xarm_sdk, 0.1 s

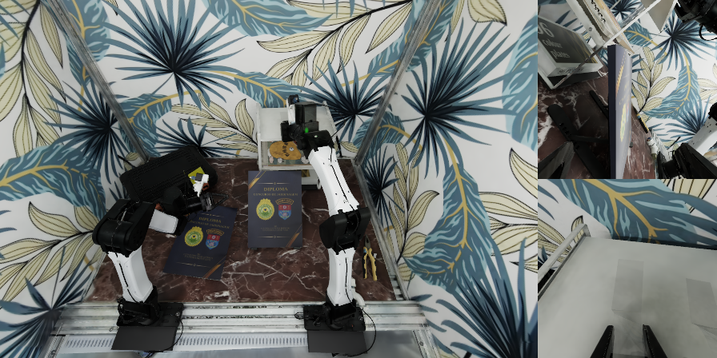R 569 -142 364, 86 23 -45, 26 -96 1, 27. L 382 94 160, 34 -94 1, -56 -19 80, 93. Camera -116 -67 895, 63 -1 -78, 2 -100 3
right.set_servo_cartesian([568.7, -142.2, 364.5, 178.7, -63.1, 16.4])
right.set_gripper_position(245)
left.set_servo_cartesian([381.7, 94.2, 160.4, 89.4, -36.4, 20.1])
left.set_gripper_position(840)

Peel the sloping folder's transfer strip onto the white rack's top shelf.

right.set_servo_cartesian([568.7, -141.9, 362.7, 178.7, -62.7, 16.3])
right.set_gripper_position(217)
left.set_servo_cartesian([381.7, 94.2, 160.5, 89.4, -36.4, 20.1])
left.set_gripper_position(847)
